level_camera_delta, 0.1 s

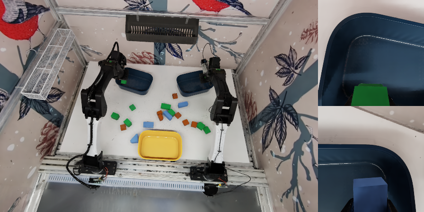R 333 906 718, -3 84 54, 96 -13 24, 33. L -212 888 701, 13 90 41, 98 -7 -16, 31. Camera 978, 2 88 48, 100 -2 0

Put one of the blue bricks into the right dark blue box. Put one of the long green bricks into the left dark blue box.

R501530509501500500467 L503541506498500501469
